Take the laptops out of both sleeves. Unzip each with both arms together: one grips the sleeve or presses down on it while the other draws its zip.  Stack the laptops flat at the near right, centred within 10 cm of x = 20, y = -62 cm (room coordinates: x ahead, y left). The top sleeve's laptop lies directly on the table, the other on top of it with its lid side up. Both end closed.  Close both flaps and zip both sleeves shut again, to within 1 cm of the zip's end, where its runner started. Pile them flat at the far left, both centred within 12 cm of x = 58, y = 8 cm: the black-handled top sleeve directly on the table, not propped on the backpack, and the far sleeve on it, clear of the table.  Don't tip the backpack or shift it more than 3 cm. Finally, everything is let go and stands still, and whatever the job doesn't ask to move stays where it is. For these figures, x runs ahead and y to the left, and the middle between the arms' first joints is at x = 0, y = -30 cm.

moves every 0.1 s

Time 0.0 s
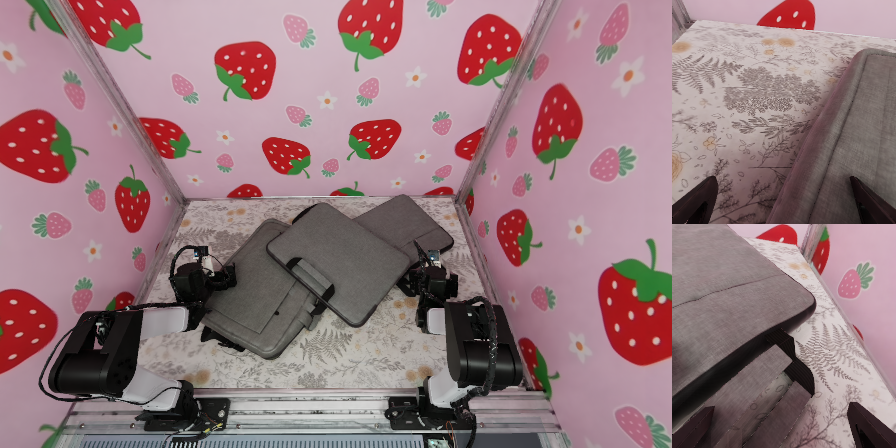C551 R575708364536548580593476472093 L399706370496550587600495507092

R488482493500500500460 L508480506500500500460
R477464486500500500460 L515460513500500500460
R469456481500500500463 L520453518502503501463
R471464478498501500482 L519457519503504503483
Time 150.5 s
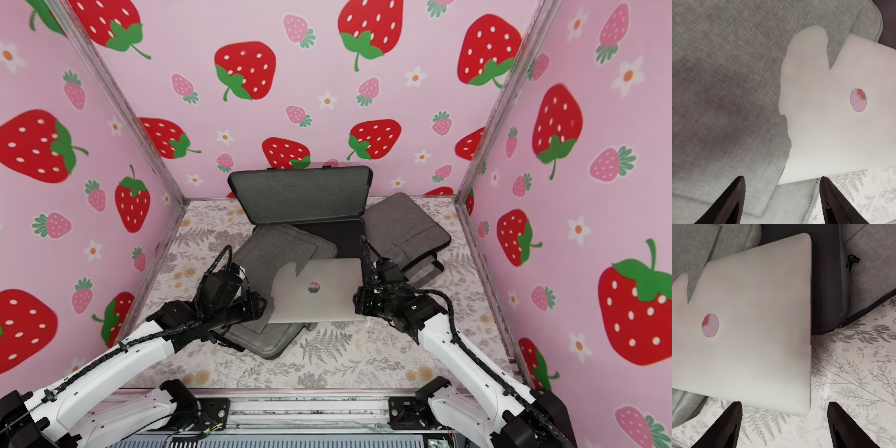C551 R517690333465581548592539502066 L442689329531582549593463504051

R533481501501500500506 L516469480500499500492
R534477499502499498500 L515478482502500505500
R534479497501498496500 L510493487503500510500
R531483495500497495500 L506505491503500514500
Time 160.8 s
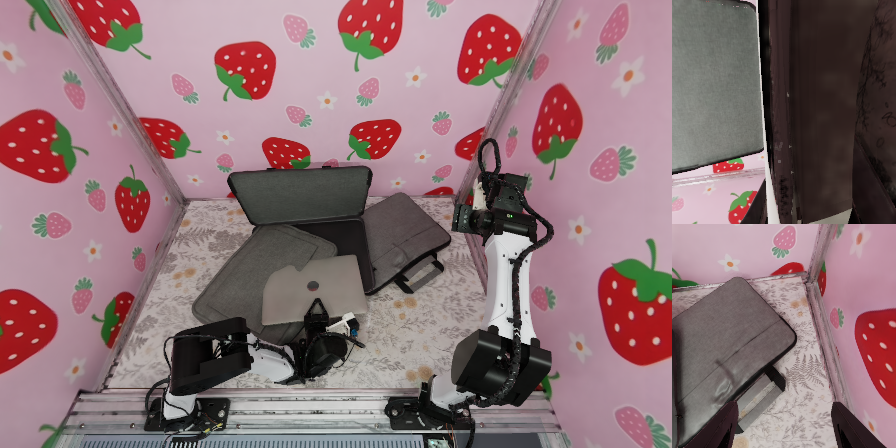C551 R585650371512572568599500483070 L482705339495518598501598482016

L501505499498502502490
L500505499498501502490
L501505499498501502490
L501505499498501502490
L501505499498501502490
L501505499
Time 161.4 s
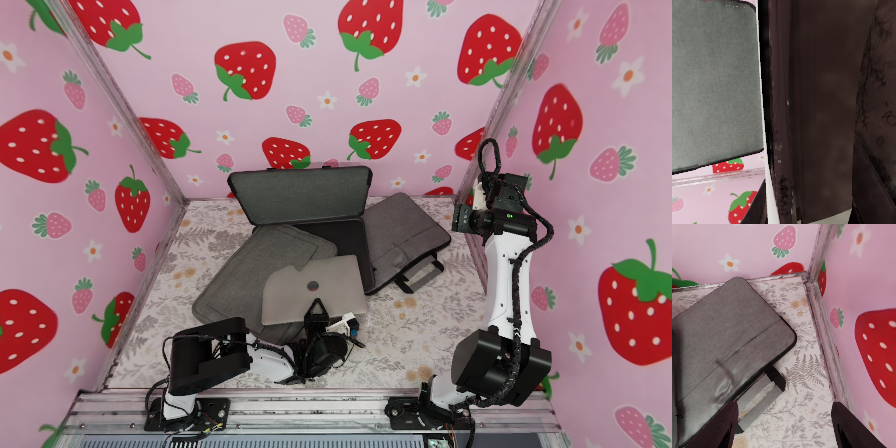C551 R585650371512572568599500483070 L482705338495518598501598482016

L501505499
L501505499
L500505499
L500505499
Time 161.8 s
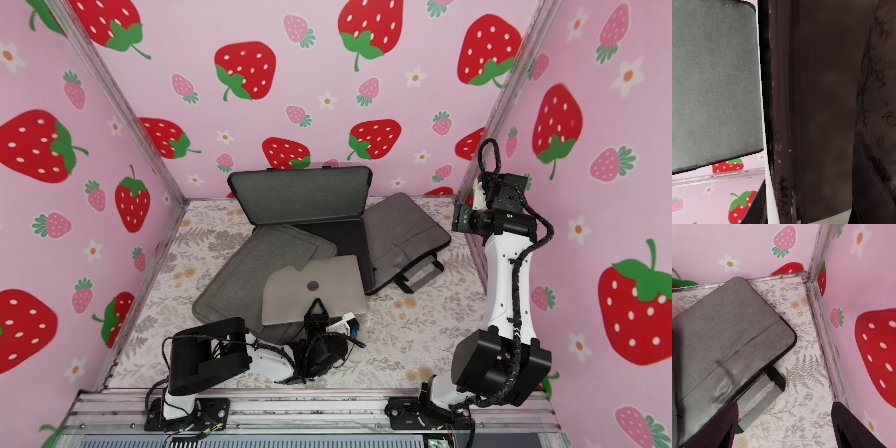C551 R585650371512572568599500483070 L482705338495518598501598482016

L500501499501501502490
L501497499503501501490
L501492499505501501490
L501487499506501501490
L502481500507500501490
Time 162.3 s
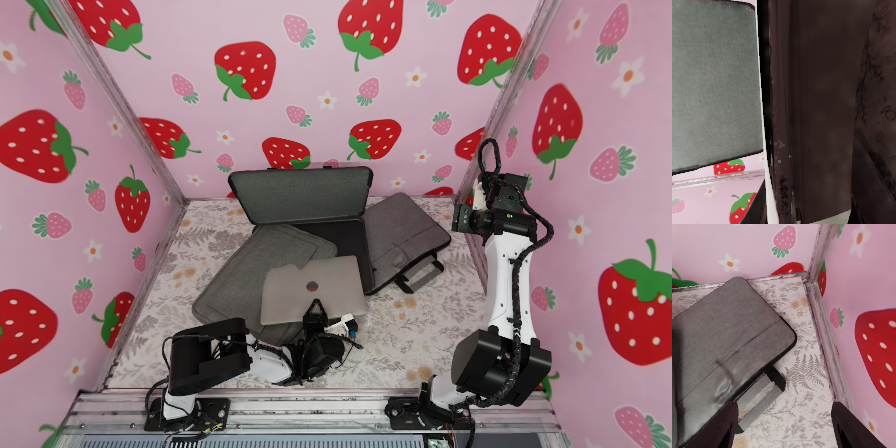C551 R585650371512572568599500483070 L481705338497517598500599483016

L502475501508499500490
L502472501509499500490
L502469502509498500490
L502469502509498499490
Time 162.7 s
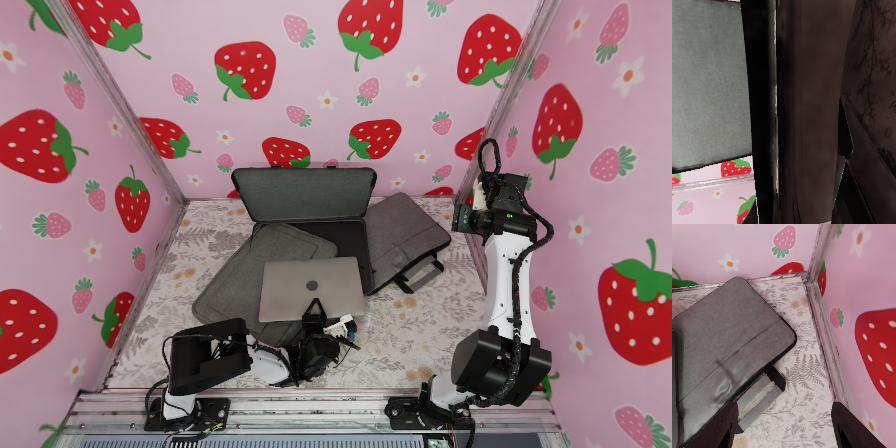C551 R585650371512572568599500483070 L481703338499515599495599485015

L503468502508497497490
L502469502508496495490
L502469502508495493490
L501470502508495492490
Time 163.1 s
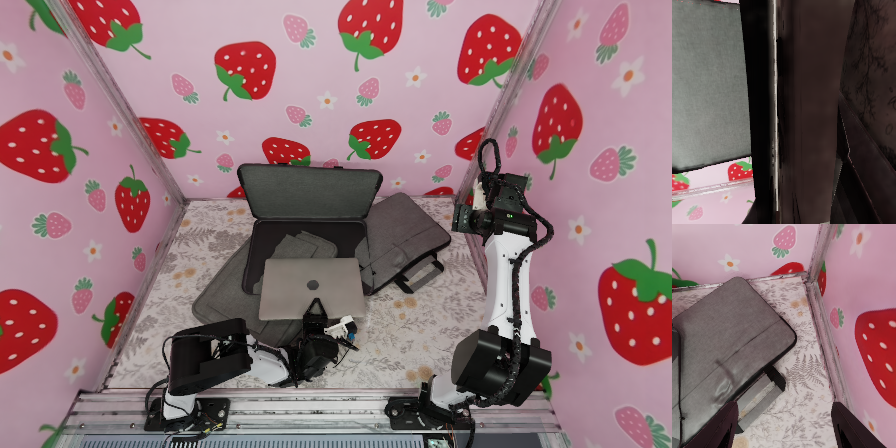C551 R585650371512572568599500483070 L481703338500514599490598486015

L501470502508495491490
L500470502508494491490
L500470502508494490490
L499471502508494490490
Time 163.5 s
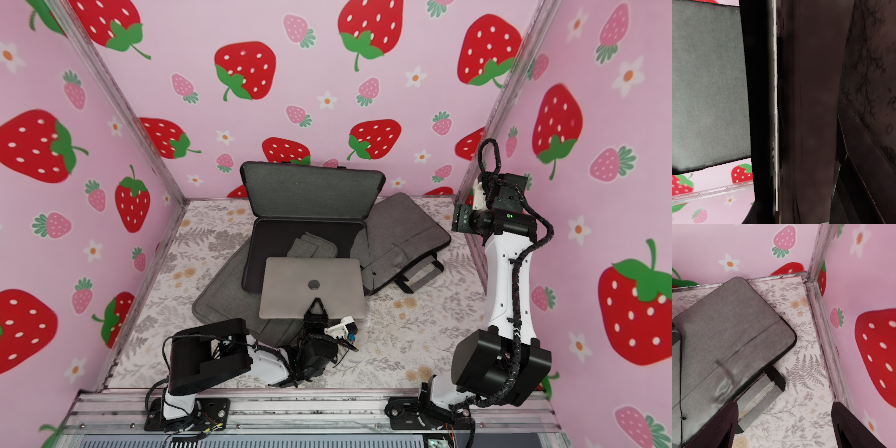C551 R585650371512572568599500483070 L482702338501514599487598486015

L500472502507494488490
L499474502507494487490
L499475501506494486490
L498477501506494487490
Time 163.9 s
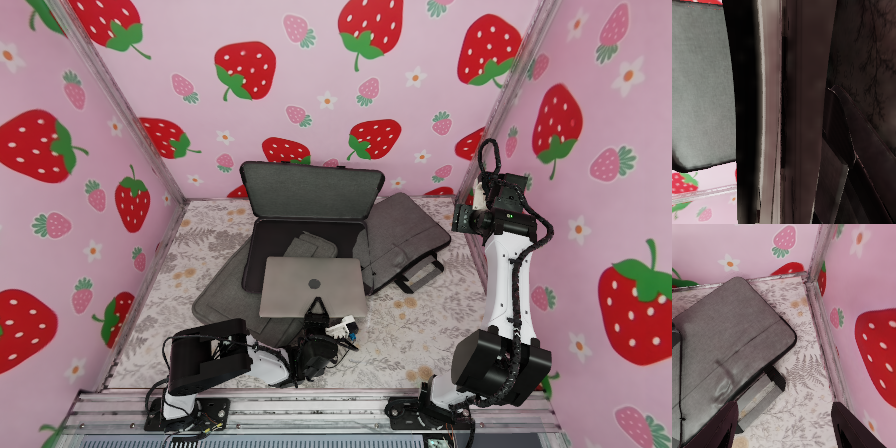C551 R585650371512572568599500483070 L482701338500512599488598488014

L498480502505494488490
L498482502504495488490
L498485502503496490490
L499488502503498491490
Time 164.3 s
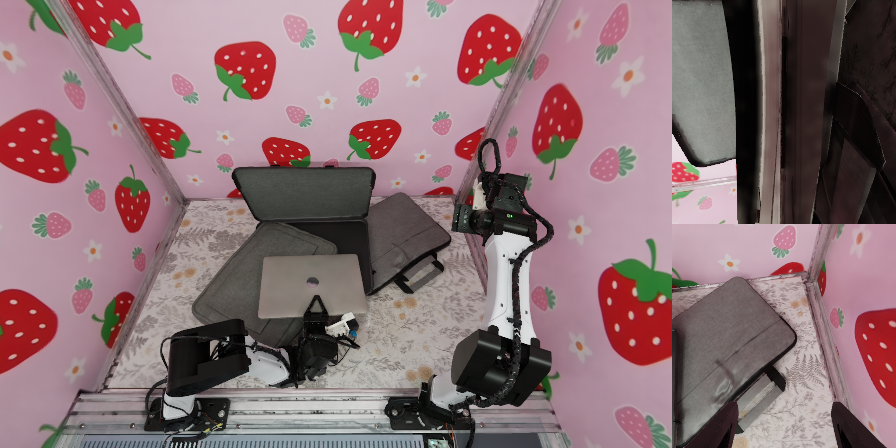C551 R585650371512572568599500483070 L482698338497510599491599490014

L501491502502499492490
L502496501501500495490
L502499500
hold
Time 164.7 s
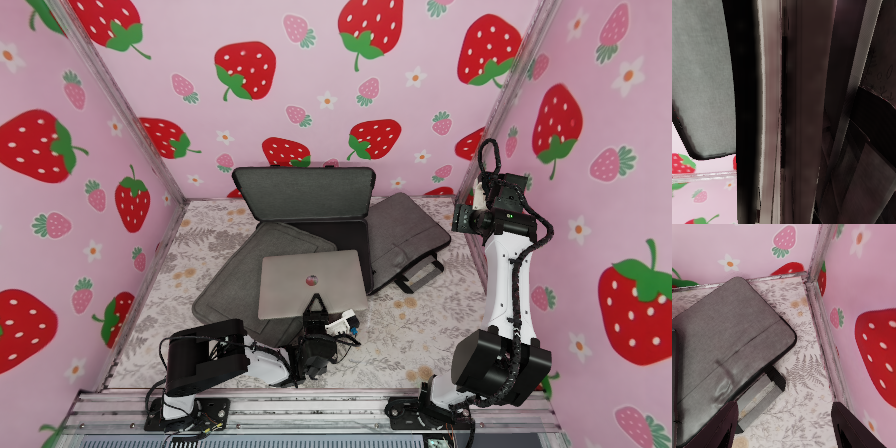C551 R585650371512572568599500483070 L482696338496508600498600492014

hold
hold
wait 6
L505501500500503501490
L509500500500506501490
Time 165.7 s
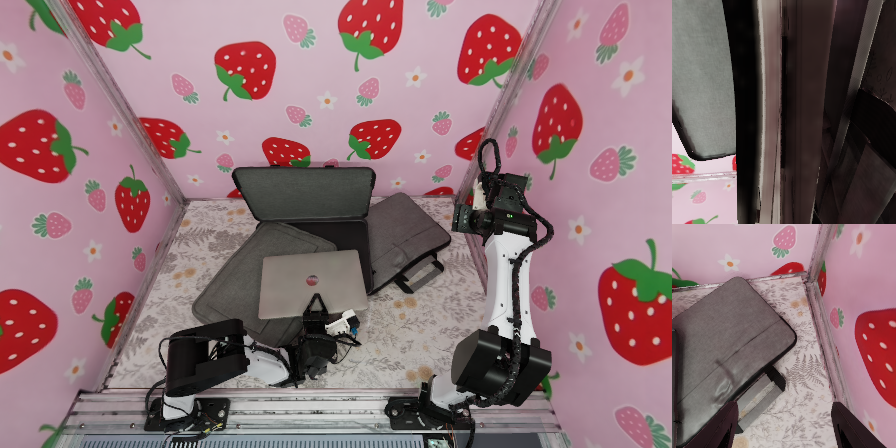C551 R585650371512572568599500483070 L482695338497508600498600492014

L515499500499510501490
L520498500499513501490
L527497500499517502490
L533495499500521501490
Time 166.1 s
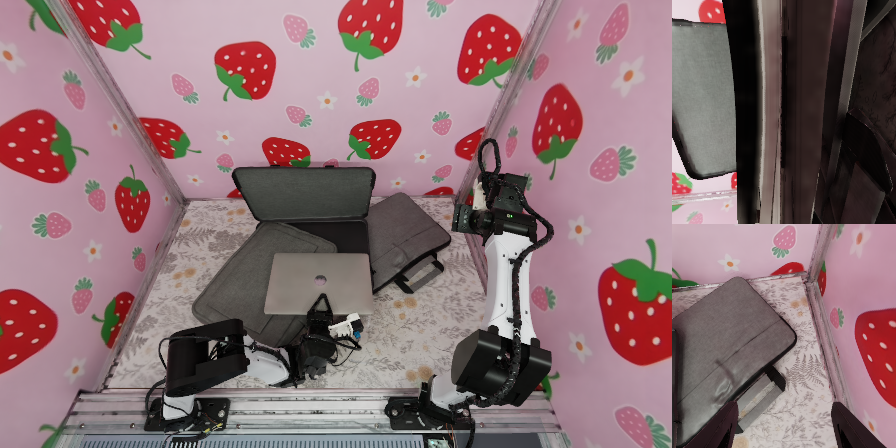C551 R585650371512572568599500483070 L488696338509510599496599490014

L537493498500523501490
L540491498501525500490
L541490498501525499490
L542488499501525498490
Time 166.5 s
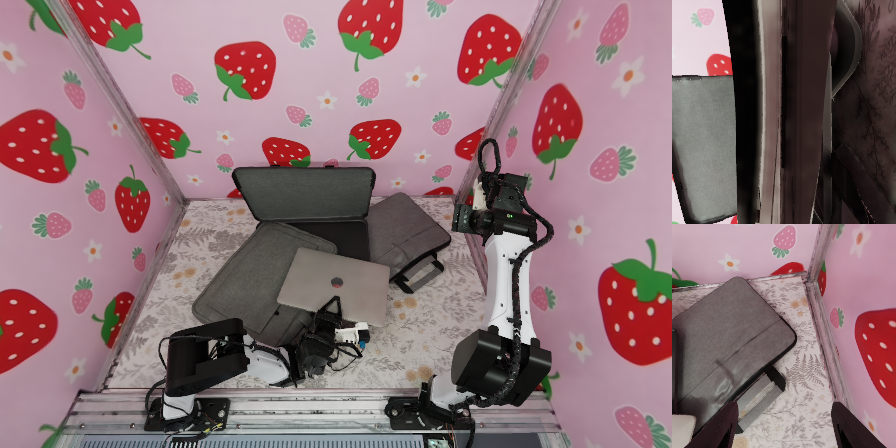C551 R585650371512572568599500483070 L498696337531513594490599489014

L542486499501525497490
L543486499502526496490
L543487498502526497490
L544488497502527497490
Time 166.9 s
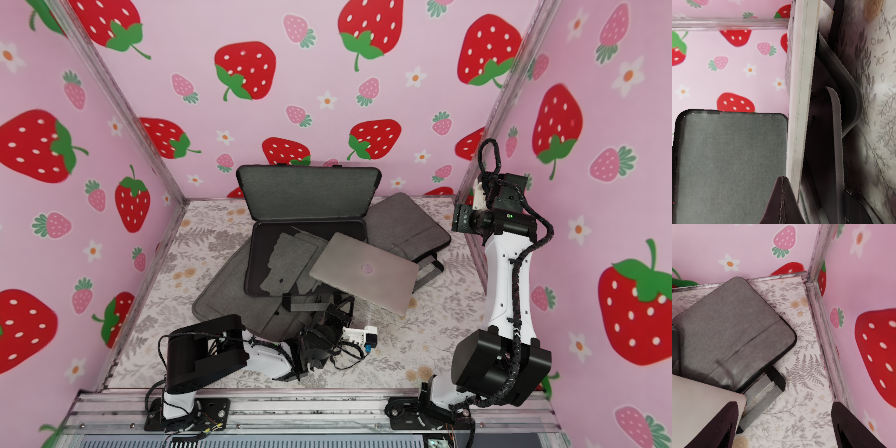C551 R585650371512572568599500483070 L509691336551511586493599491000

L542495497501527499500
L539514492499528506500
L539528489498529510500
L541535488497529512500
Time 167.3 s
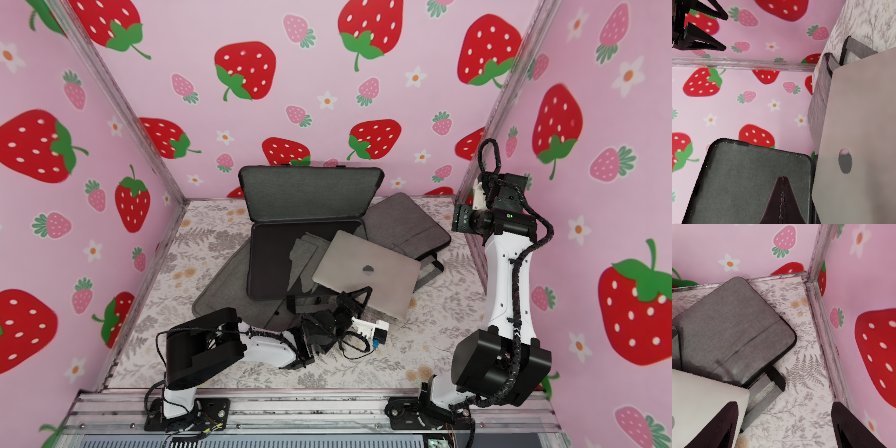C551 R585650371512572568599500483070 L519681337567502575502600496000

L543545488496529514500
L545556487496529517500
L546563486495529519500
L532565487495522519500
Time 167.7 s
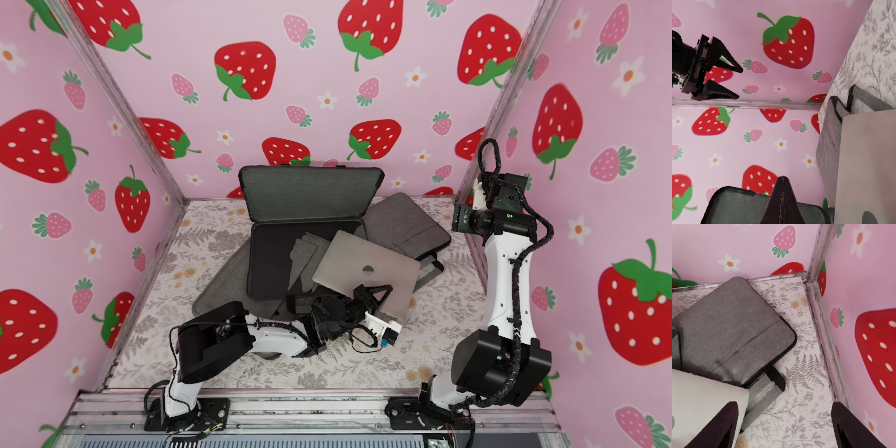C551 R585650371512572568599500483070 L534677335584498555502600499000

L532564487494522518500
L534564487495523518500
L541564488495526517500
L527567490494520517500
